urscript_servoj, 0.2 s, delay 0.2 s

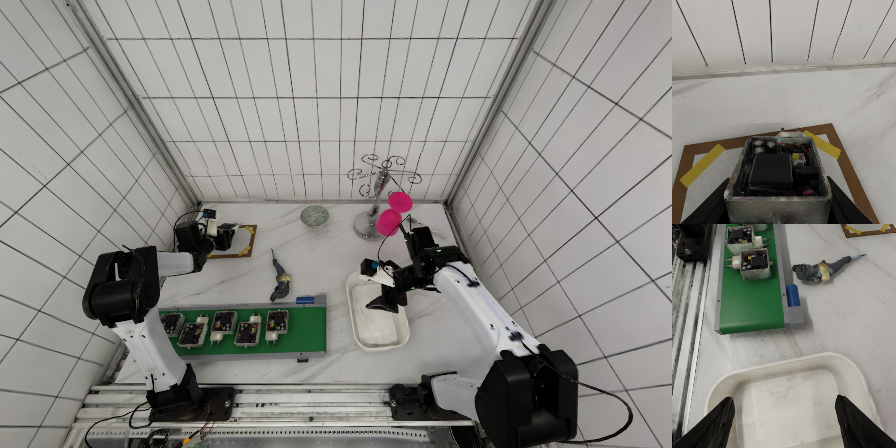R joints 8 77 60 -61 -44 -72, 234 -157 178, 5 70 -71, 100 -9 -2, 77. L joints 11 118 60 28 16 9, 526 359 70, 87 -11 -48, -13 -99 0, 59. Camera -54 -65 800, 65 0 -76, 0 -100 0
servoj([0.1323, 1.3445, 1.0405, -1.0696, -0.7618, -1.2577]) # right
rq_move(44) # right
servoj([0.1913, 2.0580, 1.0401, 0.4938, 0.2735, 0.1518]) # left
rq_move(95) # left

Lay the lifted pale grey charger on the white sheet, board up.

servoj([0.1961, 2.0797, 1.0573, 0.5178, 0.2568, 0.1381]) # left
rq_move(133) # left
